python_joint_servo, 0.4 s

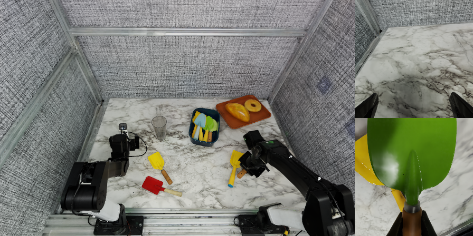R joints 11 74 48 -58 0 62, 213 -264 80, 10 1 -100, -77 -63 -8, 21. L joints 0 88 25 39 -9 3, 394 325 95, 90 14 -42, 11 -99 -11, 91. Camera -124 66 883, 63 -1 -78, -1 -100 1
right.servo_j([0.198, 1.286, 0.837, -1.018, 0.005, 1.086])
right.gripper.move(0.021)
left.servo_j([0.000, 1.543, 0.442, 0.674, -0.156, 0.052])
left.gripper.move(0.091)

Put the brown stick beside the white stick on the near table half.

right.servo_j([0.063, 1.070, 0.646, -1.008, 0.023, 1.071])
right.gripper.move(0.000)
